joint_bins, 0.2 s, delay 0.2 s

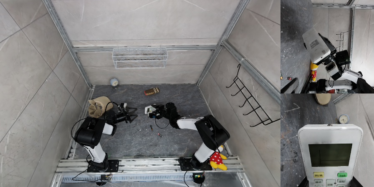R joints 28 99 40 35 -20 -69, 374 -42 120, 60 71 -38, 58 -6 81, 54. L joints -12 101 25 76 58 -91, 313 90 166, 34 -94 0, 2 0 100, 91. Camera -105 55 907, 63 0 -78, -1 -100 -1

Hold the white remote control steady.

129 136 127 146 126 116 113 128 129 128 129 128 128 244
